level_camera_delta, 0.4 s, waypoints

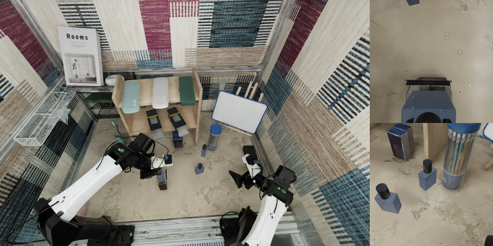R 249 691 308, -52 41 75, 82 0 58, 92. L -123 696 294, 44 89 9, 12 4 -99, 23. Camera 900, 0 77 64, 100 0 0

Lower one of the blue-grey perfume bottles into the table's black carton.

R500500500500500500501 L504541508495500505496
